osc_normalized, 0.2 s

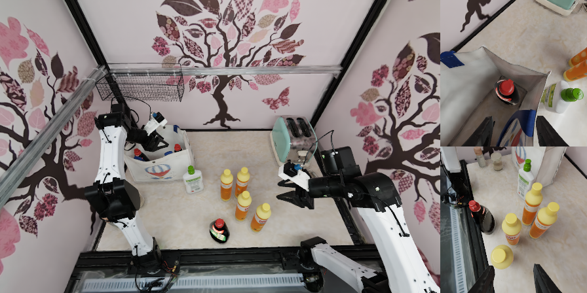R 149 -158 323, 25 72 -65, 94 -34 -1, 44. L 408 281 282, 36 -59 -72, -81 -59 7, 44. Camera -107 49 856, 64 -2 -76, -3 -100 0

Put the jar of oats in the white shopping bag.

[0.000, 0.000, 0.000, 0.000, 0.000, 0.000, 0.00, -0.017, 0.010, 0.005, 0.005, 0.005, 0.019, 0.00]
